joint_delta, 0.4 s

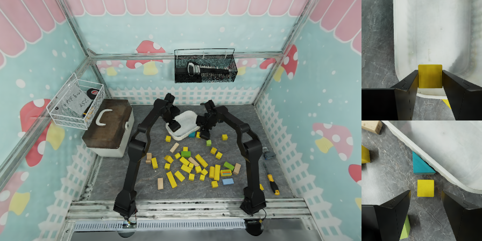R joints -29 126 104 -55 -18 -54, 436 -103 69, 10 36 -93, 96 -27 0, 43. L joints 34 137 129 -67 6 34, 484 96 90, 20 -19 -96, -82 -56 -6, 26. Camera -124 53 887, 62 -2 -78, -2 -100 1

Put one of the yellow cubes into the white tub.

R500522443577500504476 L501533489520500502514
